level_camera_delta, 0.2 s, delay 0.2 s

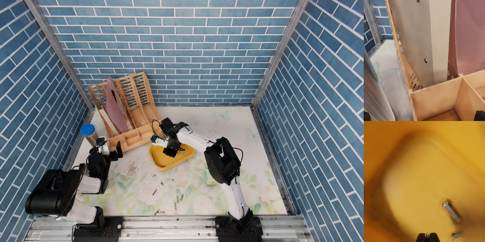R -63 836 460, -24 97 7, 33 1 95, 7. L -378 783 480, -13 20 97, 99 3 13, 93. Camera 901, 0 77 63, 100 -1 0

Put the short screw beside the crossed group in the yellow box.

R478542520503526503497
